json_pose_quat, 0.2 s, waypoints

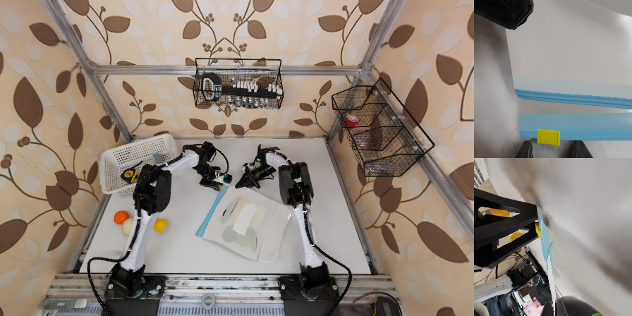R 399 -55 42, -31 84 -44, -23 -51 -83, 2. L 414 36 15, -12 -42 -90, -92 39 -6, 28. Camera -114 -57 882, 63 1 -78, 0 -100 -1
{"right": {"position": [0.399, -0.055, 0.042], "rotation": [0.493, -0.847, 0.021, 0.197], "gripper": 0.002}, "left": {"position": [0.414, 0.036, 0.015], "rotation": [0.169, 0.532, -0.816, 0.150], "gripper": 0.028}}

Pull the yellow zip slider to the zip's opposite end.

{"right": {"gripper": 0.000}, "left": {"position": [0.414, 0.034, 0.018], "rotation": [0.167, 0.531, -0.817, 0.151], "gripper": 0.020}}
